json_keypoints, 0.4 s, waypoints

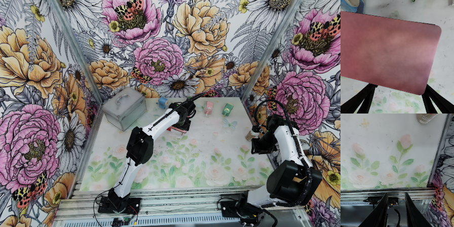R 242 -393 151, 0 0 -100, 1 -100 0, 33. L 422 15 118, 36 -1 -93, -24 -97 -8, 86. Camera -130 66 885, 64 0 -76, 3 -100 2
{"right": {"points": [242.3, -393.3, 271.1, 242.1, -366.6, 151.1, 242.8, -419.4, 151.0]}, "left": {"points": [379.1, 16.3, 230.1, 409.8, -35.9, 113.9, 434.7, 66.2, 122.5]}}

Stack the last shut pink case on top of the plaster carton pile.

{"right": {"points": [242.2, -393.2, 271.3, 242.1, -367.1, 151.3, 242.7, -418.7, 151.2]}, "left": {"points": [378.4, 17.1, 234.0, 411.4, -28.3, 118.8, 432.8, 59.0, 125.8]}}
